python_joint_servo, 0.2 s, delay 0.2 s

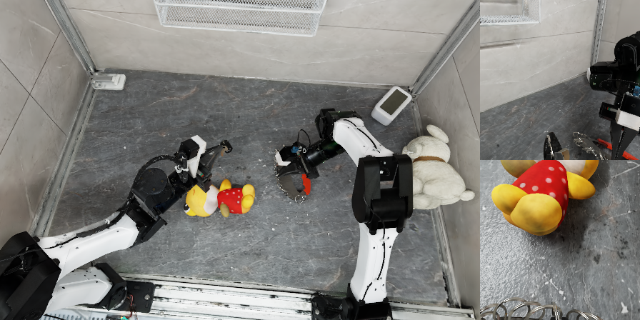R joints 10 128 97 -73 -51 -110, 351 -113 83, -29 74 -61, 93 38 1, 2. L joints -35 74 27 47 4 1, 322 63 244, 77 -64 0, -64 -77 0, 2. Camera -47 -12 924, 46 2 -89, 8 -100 1
right.servo_j([0.181, 2.236, 1.689, -1.283, -0.885, -1.915])
right.gripper.move(0.002)
left.servo_j([-0.612, 1.287, 0.474, 0.827, 0.075, 0.016])
left.gripper.move(0.002)

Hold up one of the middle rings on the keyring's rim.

right.servo_j([0.104, 2.115, 1.669, -1.351, -1.083, -1.838])
right.gripper.move(0.000)
left.servo_j([-0.718, 1.371, 0.453, 1.059, -0.053, 0.048])
left.gripper.move(0.000)
